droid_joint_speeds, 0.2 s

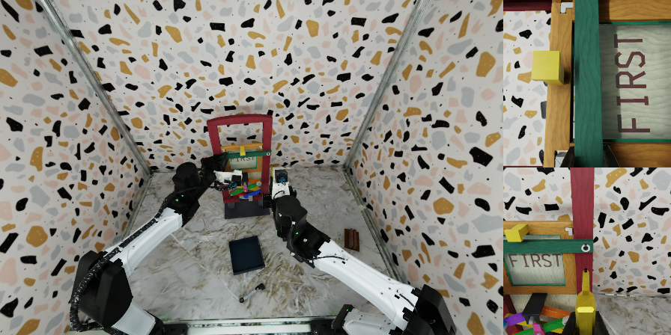R joints 42 76 59 15 37 2, 377 -100 355, 100 9 -3, 9 -100 0, 12. L joints -24 96 76 21 7 90, 485 70 361, 86 -51 1, 0 -1 -100, 19. Camera -43 -27 865, 68 0 -73, -2 -100 -2

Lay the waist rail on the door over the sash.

[-0.09, 0.18, 0.13, 0.08, -0.05, -0.02, 1.00, 0.00, 0.00, 0.00, 0.00, 0.00, 0.00, 0.95]
